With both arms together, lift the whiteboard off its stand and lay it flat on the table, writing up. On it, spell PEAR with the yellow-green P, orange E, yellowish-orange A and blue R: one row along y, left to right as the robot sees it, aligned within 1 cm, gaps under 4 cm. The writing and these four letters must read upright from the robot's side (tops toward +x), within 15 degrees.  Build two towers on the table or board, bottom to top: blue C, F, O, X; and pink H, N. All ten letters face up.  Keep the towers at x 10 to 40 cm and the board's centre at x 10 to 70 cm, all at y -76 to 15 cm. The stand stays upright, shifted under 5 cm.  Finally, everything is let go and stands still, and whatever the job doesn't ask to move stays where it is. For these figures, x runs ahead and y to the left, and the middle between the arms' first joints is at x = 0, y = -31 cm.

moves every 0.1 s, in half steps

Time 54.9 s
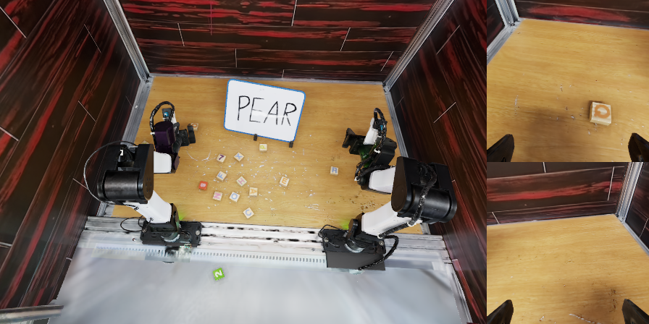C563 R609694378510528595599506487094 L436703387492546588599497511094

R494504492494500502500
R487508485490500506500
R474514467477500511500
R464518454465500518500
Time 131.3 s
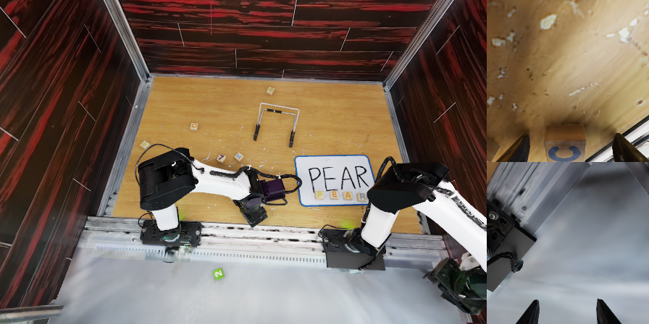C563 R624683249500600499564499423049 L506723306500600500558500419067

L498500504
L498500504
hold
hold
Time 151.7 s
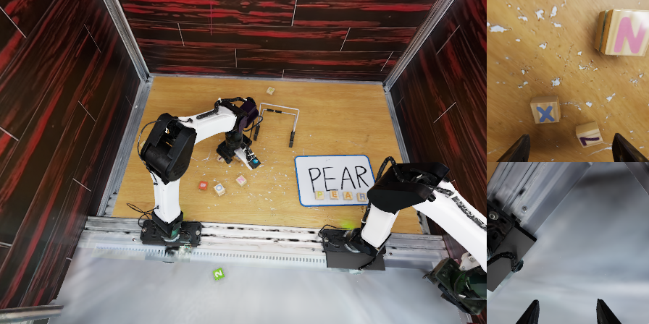C563 R624683249500600499564499423049 L492711358498600501430500429067

L528550549502486496500
L517544523500490498500
L510534509500492496500
L508532506500494496500
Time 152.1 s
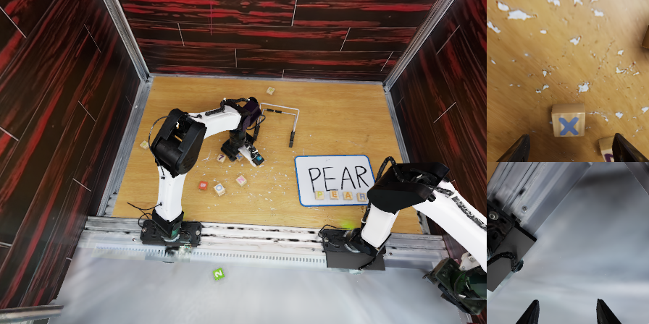C563 R624683249500600499564499423049 L495717364500600503432502426067

L504534502
L500538496
L500534494496496500500
L500530494496496500500
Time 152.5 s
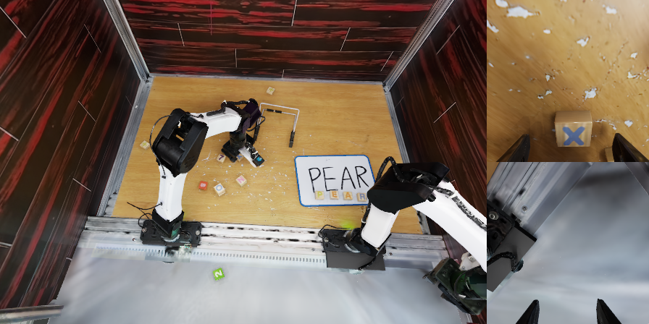C563 R624683249500600499564499423049 L496720365500600503433503426067

L500524494496496500500
L500520494496496500500
L498520492494496502500
L498520492494496502500
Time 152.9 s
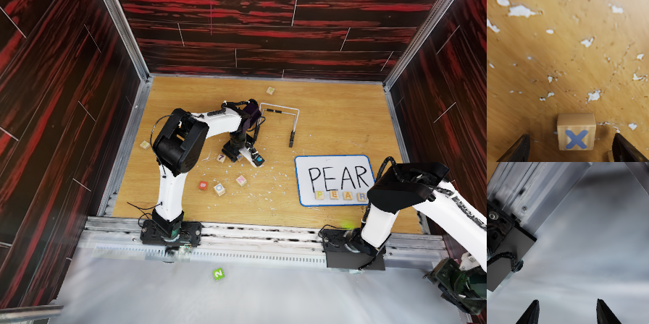C563 R624683249500600499564499423049 L496721365500600503433503426067

L498516492494496502500
L500508494
hold
hold
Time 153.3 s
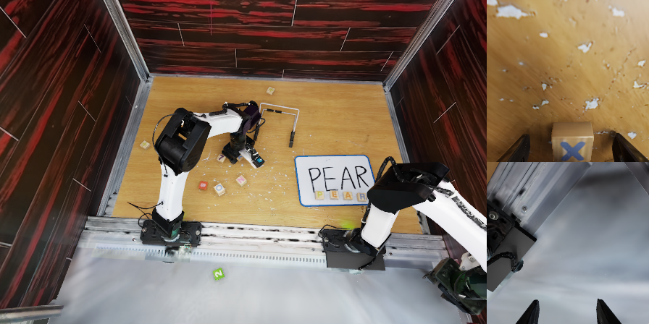C563 R624683249500600499564499423049 L496723364500600502434501425067

hold
L500500498500500500460
L500500498500500500460
L500500498500502500460
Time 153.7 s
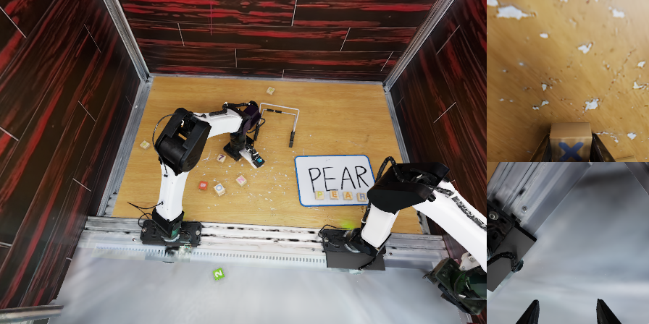C563 R624683249500600499564499423049 L496723364500600501434501424029

L500500500500502500470
L500500500500502500472
L500500500500502500472
L500500500500502500472
L500480500
L500462500
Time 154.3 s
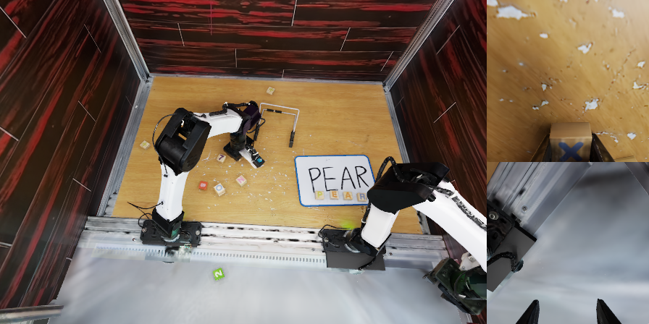C563 R624683249500600499564499423049 L496723364499600501434500424029

L489424477500504500490
L482384459502508498490
L464376418506516496490
L446394379504522496490
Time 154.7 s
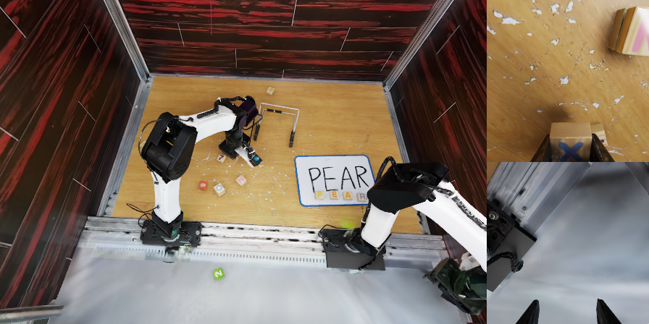C563 R624683249500600499564499423049 L493712360500600502434501425029

L432432347498528500490
L434454345498530502490
L446484377500524502490
L457504404500520500490
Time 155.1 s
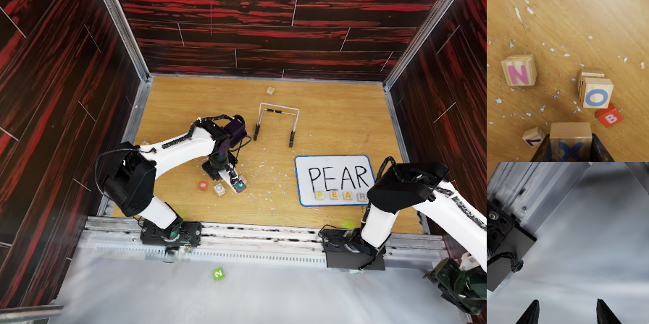C563 R624683249500600499564499423049 L481704333500600501424500435029

L477520449502512500490
L493526480502506500490
L508520502506504496490
L510514509508504494490
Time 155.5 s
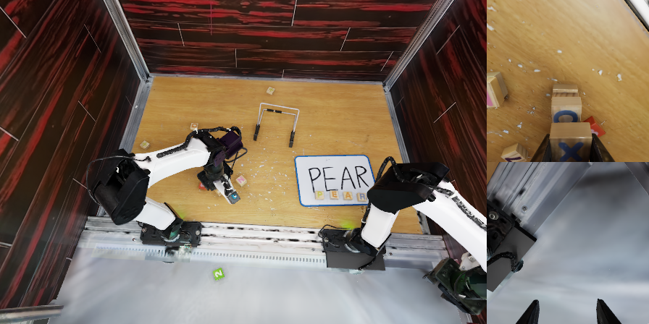C563 R624683249500600499564499423049 L478708327499600499422498438029

L510512509506504496490
L508508508506504498490
L508506508504502498490
L506506506
